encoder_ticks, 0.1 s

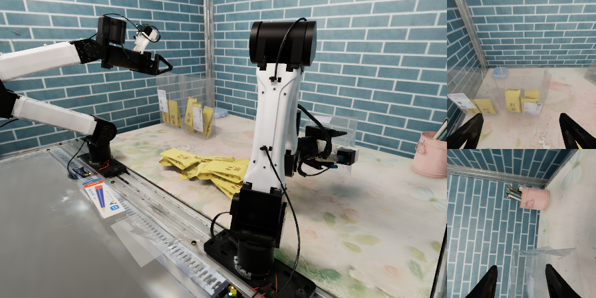R joints 22 107 22 82 49 84, 385 -288 123, 89 -46 -3, -10 -11 -99, 55. L joints -3 29 39 -25 -3 0, 251 297 289, 97 -1 -25, -1 -100 -1, 88. Camera -292 -502 377, 67 63 -39, 68 -73 0
2296,3264,2304,2976,2609,3004,55,2019,2377,2496,1765,2019,2044,88

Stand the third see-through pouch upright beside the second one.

2320,3282,2313,2997,2653,3053,53,2021,2356,2515,1718,2013,2037,89
